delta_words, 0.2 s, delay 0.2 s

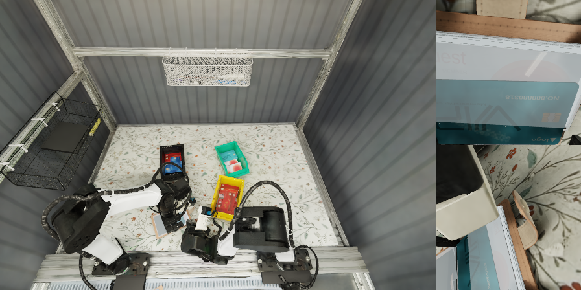R -122 849 276, -50 47 72, 75 65 9, 0. L -199 849 287, -6 100 -5, 51 -1 -86, 95. Camera 871, 0 77 64, 100 0 0

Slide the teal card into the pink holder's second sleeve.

R right 2 down 3 near 1 tipright 1 L right 2 up 27 away 4 tipaway 1 ccw 1 open 1
